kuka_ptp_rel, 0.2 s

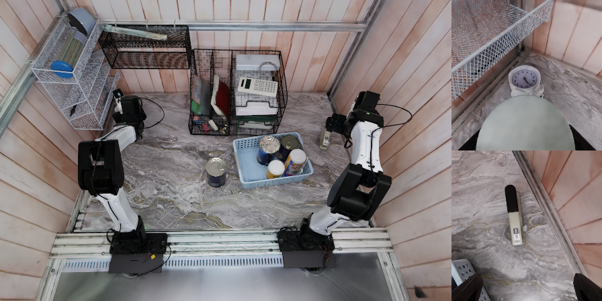R joints -24 89 79 -46 1 0, 363 -470 198, 50 -25 -83, -43 -90 1, 86. L joints 3 106 67 7 -25 -15, 508 399 145, 75 46 -47, 53 -85 0, 66. Camera -189 0 948, 53 -2 -85, -2 -100 1

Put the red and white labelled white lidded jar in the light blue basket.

R: GRIP(86.6)
L: PTP_REL {A1 -1.66, A2 -4.18, A3 -2.47, A4 -0.84, A5 3.14, A6 1.69}
L: GRIP(50.2)
